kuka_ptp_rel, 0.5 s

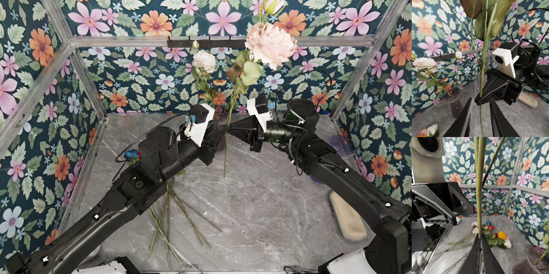R joints 25 86 75 10 -58 -2, 319 0 386, 12 99 -2, 99 -12 3, 3. L joints -42 67 69 -4 4 1, 290 30 424, 70 -72 -3, -72 -70 -2, 29. Camera -119 61 886, 63 0 -77, 0 -100 0

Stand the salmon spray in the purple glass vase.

R: PTP_REL {A1 -5.59, A2 -5.98, A3 2.29, A4 -8.85, A5 5.12, A6 -0.23}
R: GRIP(0.0)
L: PTP_REL {A1 -0.33, A2 -7.72, A3 -2.47, A4 -11.78, A5 -4.13, A6 -4.01}
L: GRIP(30.0)
